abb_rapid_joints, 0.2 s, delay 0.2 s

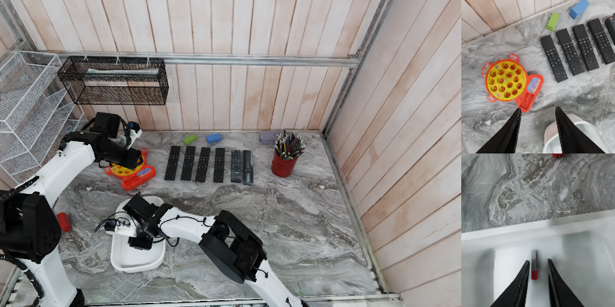R joints 61 132 98 -23 -17 -26, 234 204 29, 0 59 -81, 100 2 2, 27. L joints -6 109 95 -48 7 12, 471 233 157, 46 -18 -87, -35 -94 0, 53. Camera -86 -97 879, 64 -1 -77, 2 -100 3
T_ROB_R: MoveAbsJ [60.8,132.0,97.6,-23.4,-16.6,-26.1], vmax, fine, tool0;
T_ROB_R: g_MoveTo 27.2;
T_ROB_L: MoveAbsJ [-6.1,109.1,95.5,-47.7,7.4,12.4], vmax, fine, tool0;
T_ROB_L: g_MoveTo 52.7;

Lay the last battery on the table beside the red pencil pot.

T_ROB_R: MoveAbsJ [60.9,131.9,96.4,-23.5,-16.6,-26.0], vmax, fine, tool0;
T_ROB_R: g_MoveTo 27.3;
T_ROB_L: g_MoveTo 54.0;
